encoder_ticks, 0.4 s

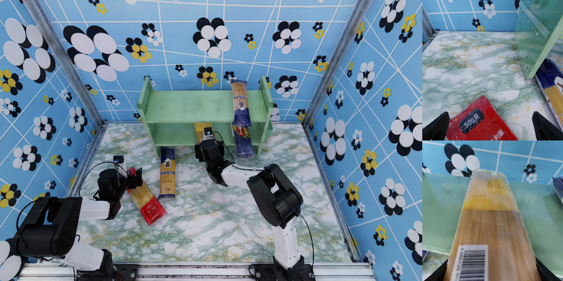R joints 36 115 69 21 24 10, 486 -37 138, 91 15 -38, 17 -99 2, 75. L joints 0 89 21 43 -1 -1, 381 301 84, 90 0 -43, 1 -100 2, 93. Camera -115 -54 886, 64 0 -77, 0 -100 0
2462,3351,2829,2289,2324,2158,75,2046,3059,2285,2539,2041,2031,93

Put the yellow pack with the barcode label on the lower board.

2463,3354,2835,2336,2341,2170,41,2046,3059,2285,2539,2041,2031,93
